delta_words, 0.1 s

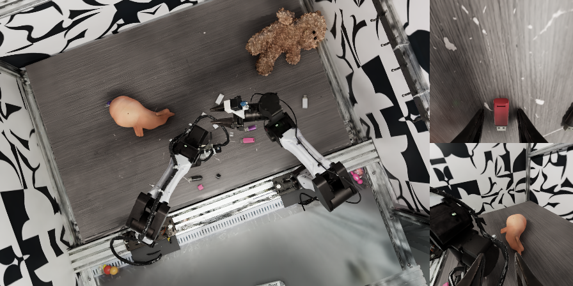R -5 1136 145, -99 9 -8, -6 15 99, 34. L -97 1376 25, -1 100 -1, 19 0 -98, 40. Camera 1389, 0 100 5, 100 0 0

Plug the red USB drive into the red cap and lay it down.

R open 1 L down 2 near 1 tipaway 0
